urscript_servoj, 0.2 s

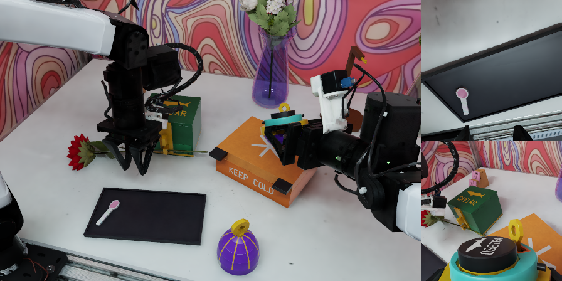R joints 17 49 20 12 -32 5, 262 -135 189, 63 74 -24, 69 -68 -25, 80. L joints -35 94 70 -75 8 -23, 194 137 97, -22 -5 -98, -15 -98 8, 33. Camera -243 -130 566, 74 20 -64, 26 -97 0
servoj([0.2998, 0.8629, 0.3569, 0.2051, -0.5533, 0.0944]) # right
rq_move(32) # right
servoj([-0.6159, 1.6490, 1.2290, -1.3039, 0.1478, -0.4100]) # left
rq_move(164) # left

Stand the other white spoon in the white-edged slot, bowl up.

rq_move(145) # right
servoj([-0.5784, 1.6576, 1.1939, -1.3740, 0.1322, -0.3647]) # left
rq_move(161) # left
